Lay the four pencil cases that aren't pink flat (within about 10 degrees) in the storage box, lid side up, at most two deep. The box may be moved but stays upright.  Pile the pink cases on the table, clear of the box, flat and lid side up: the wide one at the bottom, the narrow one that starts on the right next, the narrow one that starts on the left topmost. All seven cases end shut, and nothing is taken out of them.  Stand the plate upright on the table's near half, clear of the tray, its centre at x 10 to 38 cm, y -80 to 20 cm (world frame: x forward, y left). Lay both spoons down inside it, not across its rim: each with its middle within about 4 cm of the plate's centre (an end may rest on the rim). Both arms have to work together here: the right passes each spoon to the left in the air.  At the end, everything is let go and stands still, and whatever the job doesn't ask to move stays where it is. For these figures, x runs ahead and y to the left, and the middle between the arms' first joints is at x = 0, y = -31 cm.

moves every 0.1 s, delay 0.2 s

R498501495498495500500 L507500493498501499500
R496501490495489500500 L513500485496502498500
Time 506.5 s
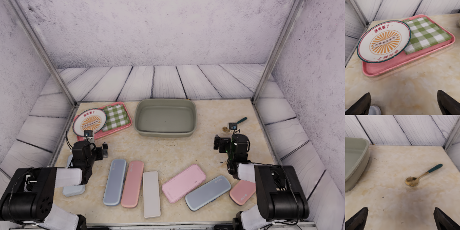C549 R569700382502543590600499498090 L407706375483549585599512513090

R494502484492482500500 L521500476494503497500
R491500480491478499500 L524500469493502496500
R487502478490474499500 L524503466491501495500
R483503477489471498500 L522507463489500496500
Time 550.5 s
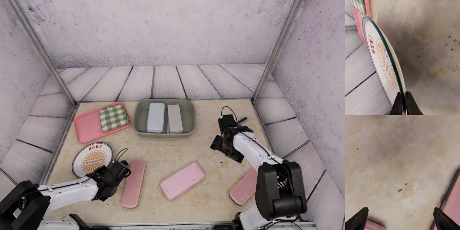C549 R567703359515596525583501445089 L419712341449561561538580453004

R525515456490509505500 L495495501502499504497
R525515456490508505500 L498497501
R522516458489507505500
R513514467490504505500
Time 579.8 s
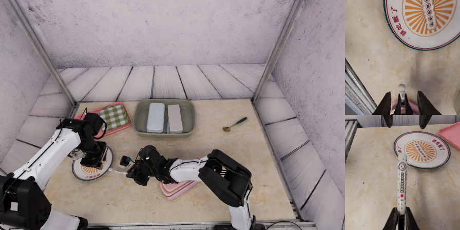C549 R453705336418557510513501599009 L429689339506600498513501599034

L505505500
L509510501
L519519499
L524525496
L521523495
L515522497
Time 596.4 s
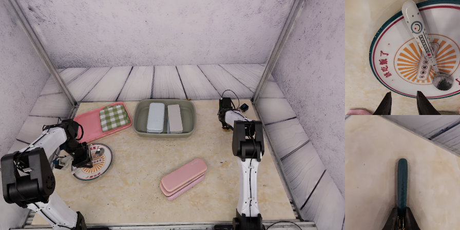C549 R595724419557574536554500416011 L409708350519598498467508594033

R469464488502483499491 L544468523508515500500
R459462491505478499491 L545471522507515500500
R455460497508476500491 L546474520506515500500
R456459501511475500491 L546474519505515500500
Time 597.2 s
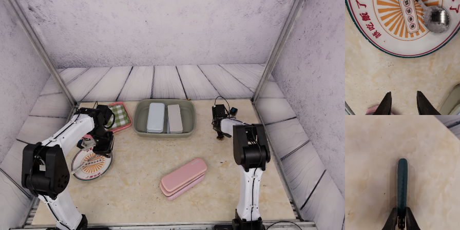C549 R578720406544577547578493438011 L432698357505600494501506600033

R455460500512475501491 L527481511505507496500
R455461499512475501491 L520484509505504495500
R454461498511475502491 L515486508505502494500
R454461498511475502491 L515486509506502493500
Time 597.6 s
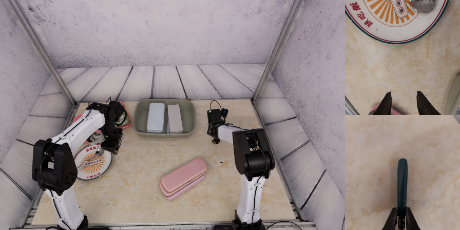C549 R566716401531576558591494459011 L439696359500600493511507599033

R453462498512474502491 L516486510506502492500
R453464496511474502491 L516486511507502492500
R452465494511474503491 L516487510506501492500
R452464494511474503491 L513490507505501493500
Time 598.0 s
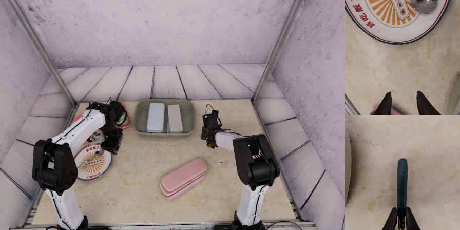C549 R554712396516574565598496481011 L439695359500600493511507599033

R451465493511474504491 L510492506504501495500
R451465493511474504491 L506494504503501497500
R451467492511474504491 L503494503503500498500
R451468490511474504491 L501496501
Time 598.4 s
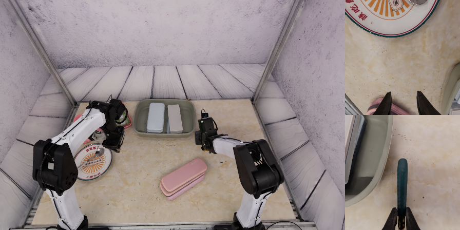C549 R541710391498573568600497505011 L442693361504600496512504599033

R447468489511472506491 L499497500
R442468488510470507491
R443471486510470507491 L498501499
R447471487510472506491 L498503499
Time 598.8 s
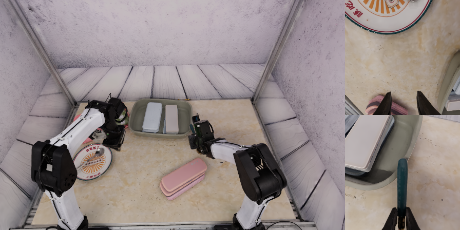C549 R532708386486572568597497524011 L443692362506600499513501599033

R449470486510473506491 L498503499
R448469487510473507491 L499502499
R449470486510473508491 L499502499
R449470486510473508491 L499502499
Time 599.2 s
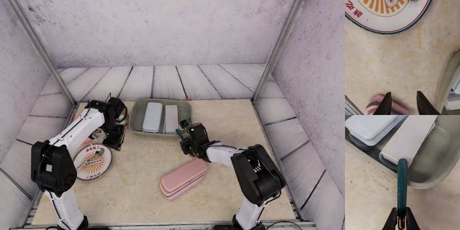C549 R517708380466571562587499549011 L443692362506600499513500599033

R448472486509473508491 L499502499
R447473485509473508491 L499502499
R446474486508472508491 L499502499
R446475486508472508491 L499502499
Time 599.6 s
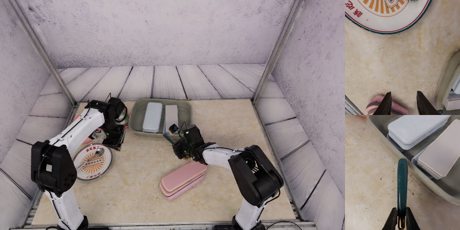C549 R503707373448568552571501570011 L443692362506600499513500599033

R447475486508472509491 L499502499
R448477484507472509491 L499502499
R448478482506472509491 L499502499
R451478482505474508491 L499502499
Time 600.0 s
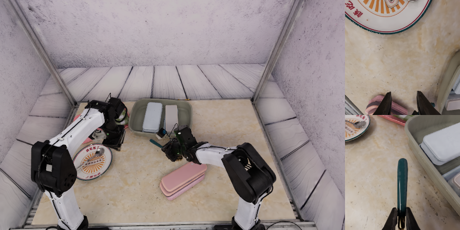C549 R490706368435565538552501586011 L443692362506600499513500599033

R461478486505479507491
R467480487504482507491
R472483488503484506491
R473485489503484506491
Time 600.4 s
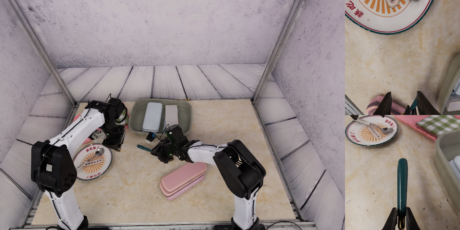C549 R478705363426562525533501595011 L443692361506600498513501599033

R475485489503485506491
R480483492503489506491
R484485494503491506491
R486486495503493506491
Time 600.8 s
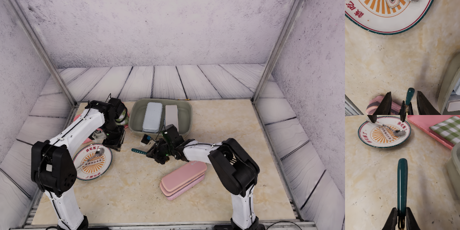C549 R473706361423561516522502598011 L443692361506600498513501599033

R486488497503493506491
R486489497503494506491
R485488498504494506491
R485486499504494507491
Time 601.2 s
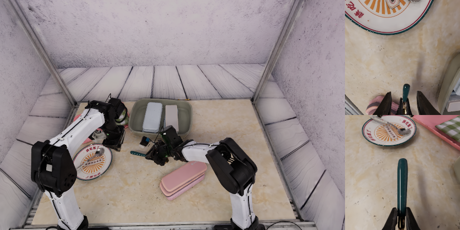C549 R472709359423562513519503598010 L443692361506600498513501599033

R486483500504494507491
R488481500504495507491
R488479501504495507491
R488478501504496507491
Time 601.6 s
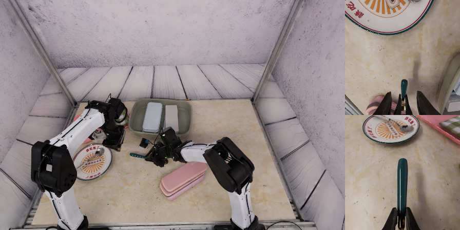C549 R471711358423562511517503598010 L443692361506600498513501599033

R488478501504496507491
R489478502504496507491
R490480501504496506491
R492484501503497504491
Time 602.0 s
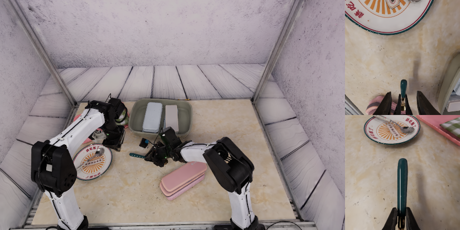C549 R471711358422562511516503599010 L443692361506600498513501599033

R496489500502499503491
R498493500
R500495500
R501497500
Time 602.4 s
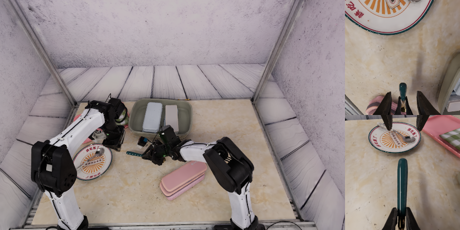C549 R468707359419557510513501599010 L443692361506600498513501599033

R502497499
R502498499
R502499499
R502502499
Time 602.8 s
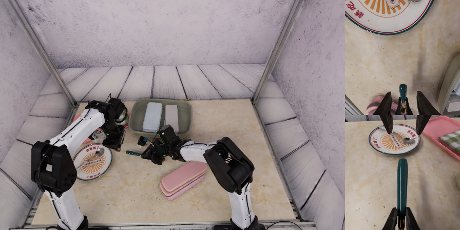C549 R468706359418556510513500599010 L443692361506600498513501599033

R502505499
R502505499
R501504499
R501503500
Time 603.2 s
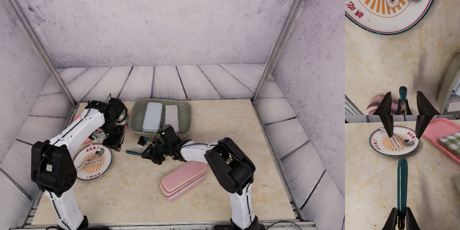C549 R468705359418556511513500599010 L443692361506600498513501599033

hold
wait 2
L503506499
L506512499
L517518497
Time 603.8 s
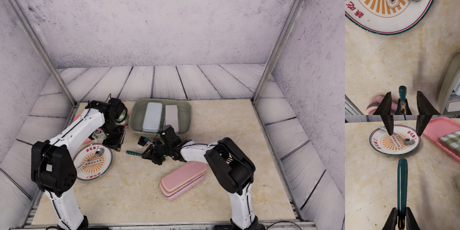C549 R468705358418556510513501599010 L443692361506600498513501599033

L527519498
L527523500
L522526503
L511527503
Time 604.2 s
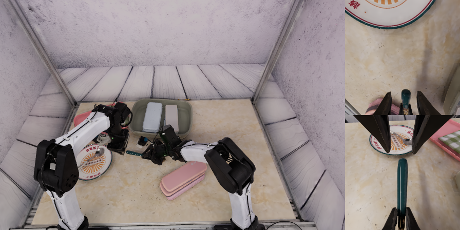C549 R468705358418556510513501599010 L448698359505600497514503599033

L504526502502498499500
L502516503502499499467
L502507505503499498467
R500499503 L503501503501499498486
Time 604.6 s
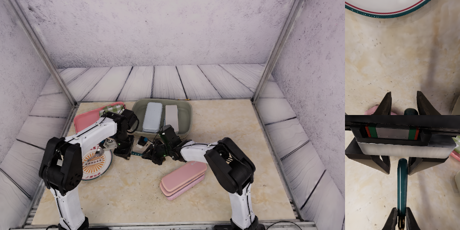C549 R468706358418557510513501599010 L451707359504600496513503599024

R500499503 L503500502501499499487
R500499503 L503499501501499499487
R500499503 L502499501
R499499502 L502500501
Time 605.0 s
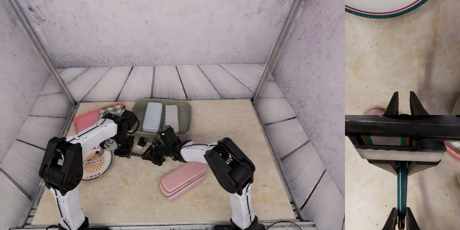C549 R468706358418557510513501599010 L451708359505600498514502599014

R499499501 L502499501
R499499501500500500525
R499499501500500500525
R499499501500499500519
hold
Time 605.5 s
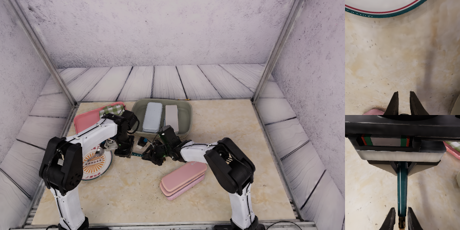C549 R468706358419557510513501599015 L451708359505600498513501599014

L500499498
R500503497 L500499498
R501504497 L500499498
R501504497 L500498498
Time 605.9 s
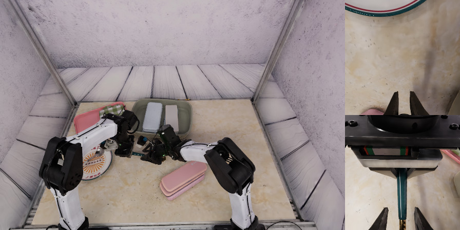C549 R467705359418556511513500599034 L451708360505600499511500599014

R506495497 L490495499499500499490
R510486496 L479491500
R520478496500501500500 L468492495499494498490
R527469497501502501500 L458492492500488498490
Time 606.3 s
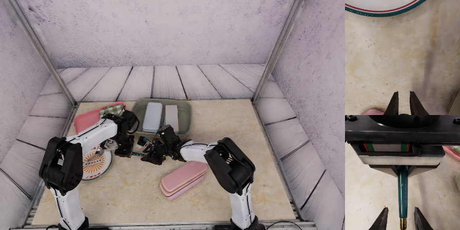C549 R468706358419558510513501599034 L451708360506600498512501599014

R537471495502505501540 L456493488501484497490
R542482492500506499540 L459493490502483496490
R545494490498507498537 L461495492503482495490
R546498491498507497518 L461496493503481495490
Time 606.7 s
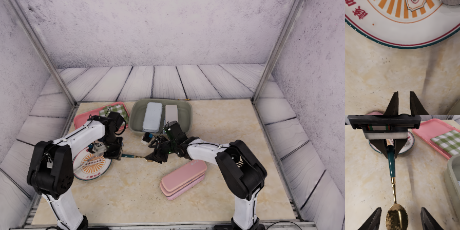C549 R476698359419557514517500598063 L438708356507600496500504600014

R546497492499508497509 L461497493504481495490
R546495492500508497500 L462496494504480495490
R545494493500508497500 L462496494505480495490
R546496493500509497500 L462496494505481495490
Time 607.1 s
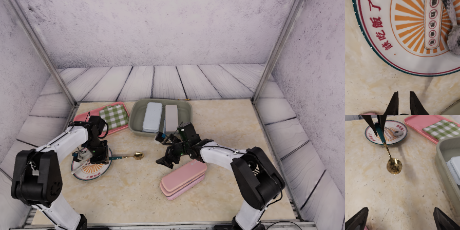C549 R490697358422560520526501597089 L425708351511599498481504598014

R546498492499509496500 L461497493505481496490
R546499491498509496500 L461497493504481496490
R546499491498508496500 L461497493505481496490
R546501491498508496500 L460497493505482496490
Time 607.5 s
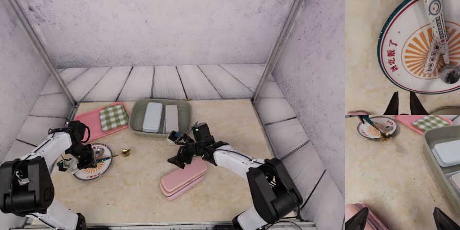C549 R504695358426561528535501594089 L412708346515599503460503592014

R545502489498508496500 L462500493505483497490
R544502487497507496500 L463502494505484497490
R543501486497507497500 L474509496505489498490
R542501486497507497500 L482514499505493499490
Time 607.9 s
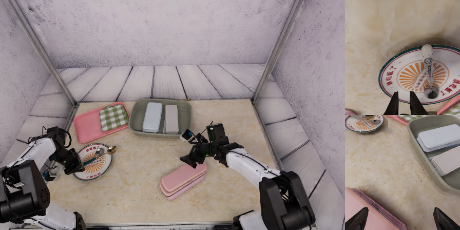C549 R519693358432564536546499589089 L398709342517598509442503581014

R541502484496506498500 L492511503504497499490
R540502484496505498500 L494505506504499500490
R540502484496505499500 L495501507503499500490
R538501483496505499500 L496501505
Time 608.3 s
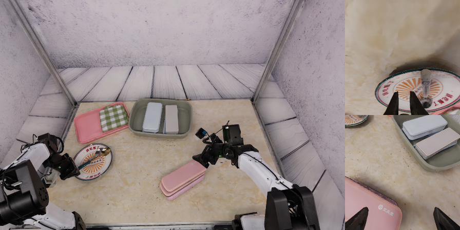C549 R534692358438566543556498583089 L394712340518598512435503576014

R537500484496505499500 L497501503
R533498485497504500500 L497501503
R521496488 L497501503
R517494490500500500500 L498501502
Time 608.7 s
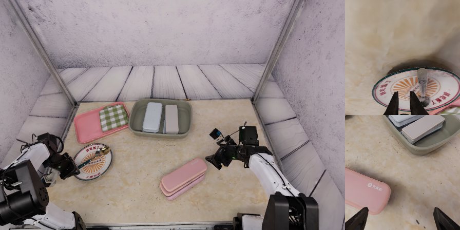C549 R549692356445570546564500577089 L393712341518598513435501576014

R514493492500500500500 L498500502
R516493493500501501500 L499499502
R513493493500501501500 L499499501
R506495494 L499499501
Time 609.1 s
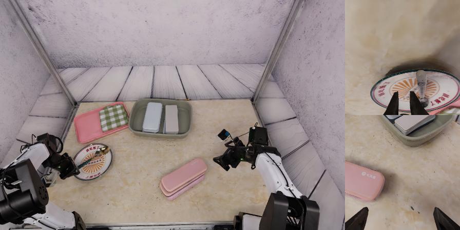C549 R556692355448571547566500575089 L393713341518597513435502576014

R503497494500500502500 L499499501
R503497495 L499499501
R506496495500500502500 L499499501
R506496495499500502500 L500499501
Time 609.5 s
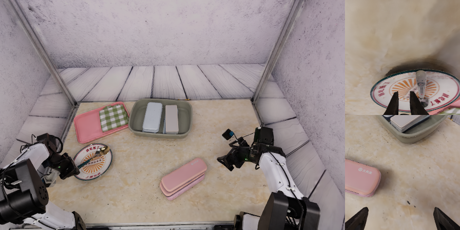C549 R560691355450572548568499573089 L393713341518597514435501576014

R505496496499500502500
R503497496
R500499495
R498499495
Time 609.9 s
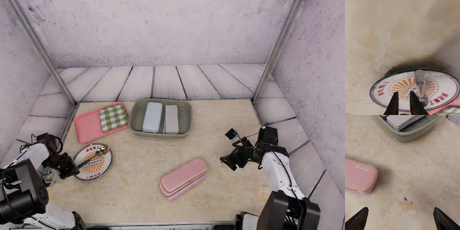C549 R563691355451572549570499572089 L393713341518597514435501576014

R497498496
R497498496
R497498497
R497498497
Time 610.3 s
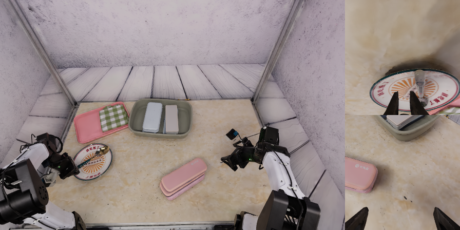C549 R564691354451572549570499572089 L393713341518597514435501576014

R498498498
hold
hold
hold
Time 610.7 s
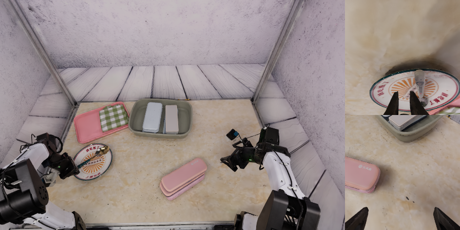C549 R563691353449572548569501572089 L393713342518597514435501576014

hold
L498505501
L497511501
L497515501
L497517500
L498520498
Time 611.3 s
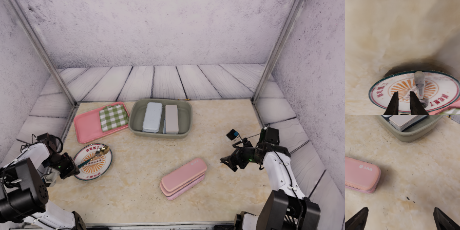C549 R563690353449571548569502572089 L392714342518597514435501576014

L499524496
L499519496500500500514
L499512497500500500513
L499506498501500500511
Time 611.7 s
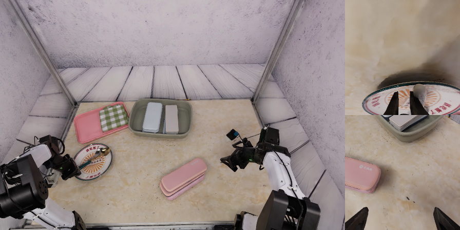C549 R563690353449571548569501572089 L392719342518597514435501576014

L499506494
L500506493
L500506493
L501505493
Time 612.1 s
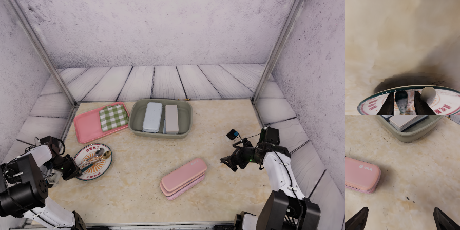C549 R563690353449571548569501572089 L392719344518597516435500576025

L500505493
L500495493
L500486493497500501500
L500475493497500501500
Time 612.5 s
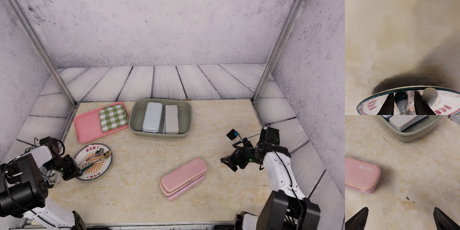C549 R563690353449571548569501572089 L392720344519597517435499576025

L500465494
L498455499500500501540
L497450502501500502540
L498453501501500501540
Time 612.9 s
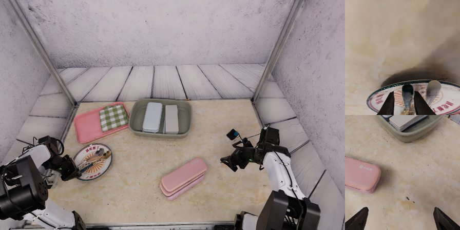C549 R563690353449571548569501572089 L393716341520597513435503576035

L500457499500500501525
L501470498500500500515
L501479498
L501486499
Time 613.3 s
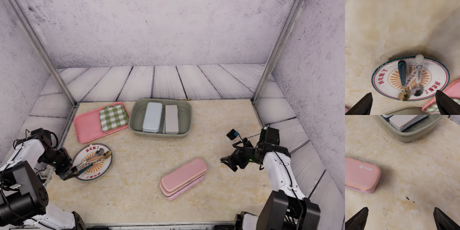C549 R563690353449571548569501572089 L392704342519597514435501576087

L499487501
L498487503502500502500
L498487504503500502500
L498488505503500502500
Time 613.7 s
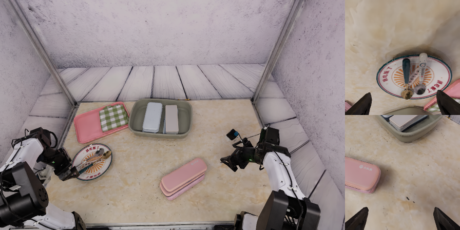C549 R563690353449571548569501572089 L392703341520597512435504576088

L499492503
L499497502
hold
hold
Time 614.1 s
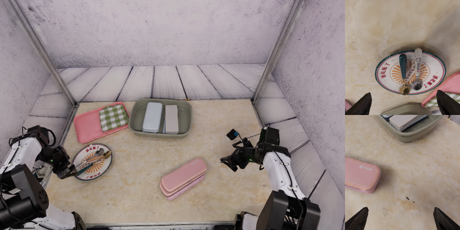C549 R563690353449571548569501572089 L392700342519597515435501576088

hold
hold
hold
hold
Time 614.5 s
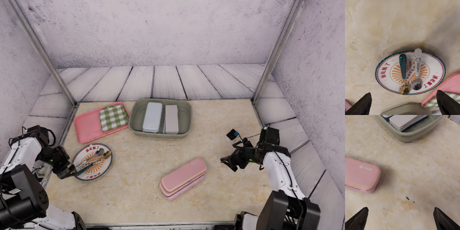C549 R563690353449571548569501572089 L392700342518597514435501576088

hold
hold
hold
hold
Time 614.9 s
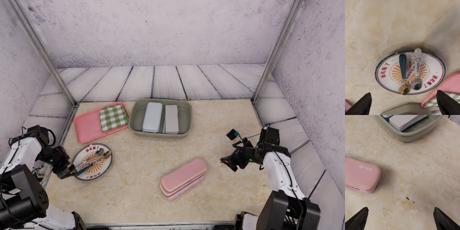C549 R563690353449571548569501572089 L392700342518597515435501576088

hold
hold
hold
hold
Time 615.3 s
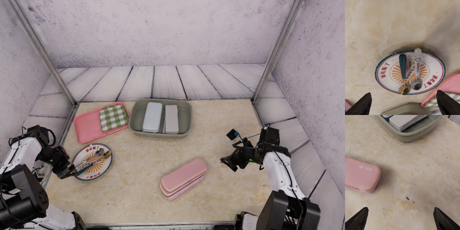C549 R563690353449571548569501572089 L392700342518597515435501576088

done
